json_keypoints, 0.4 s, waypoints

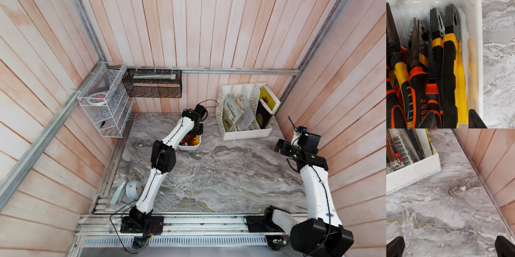R 304 -417 225, 68 -27 -68, -37 -93 0, 90. L 489 47 97, 32 -6 -94, -4 -100 5, 31. Camera -121 73 892, 63 -1 -78, -1 -100 1
{"right": {"points": [221.9, -384.9, 307.0, 324.0, -366.5, 225.5, 283.1, -468.2, 225.1]}, "left": {"points": [450.0, 54.4, 210.0, 487.7, 21.3, 98.1, 489.9, 72.2, 95.4]}}

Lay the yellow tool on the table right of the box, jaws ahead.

{"right": {"points": [221.9, -385.0, 306.9, 323.9, -366.5, 225.3, 283.0, -468.2, 224.7]}, "left": {"points": [456.4, 51.9, 178.6, 491.3, 22.6, 64.6, 493.0, 75.2, 63.7]}}
